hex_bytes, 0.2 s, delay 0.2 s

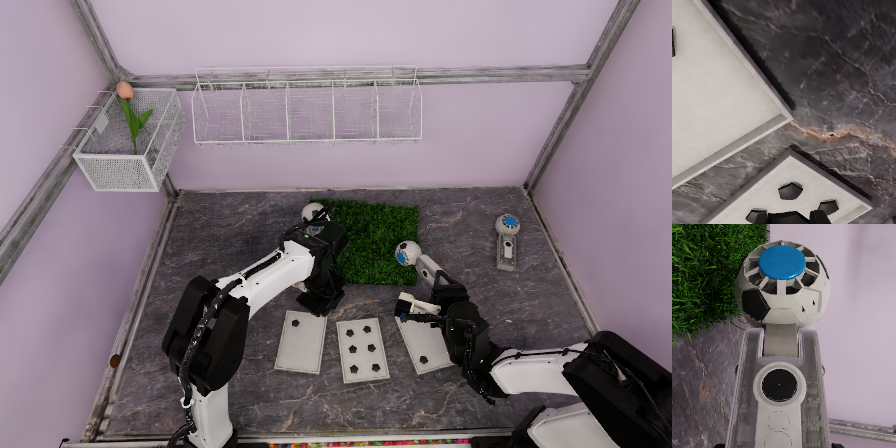R 232 763 458, -5 21 98, 2 -98 21, 47. L -21 805 413, 17 99 -1, 63 -10 77, 17. Camera 878, -1 77 64, 100 1 0

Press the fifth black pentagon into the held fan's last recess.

800800800800800800FC76D09AB73C6F38BD824E13
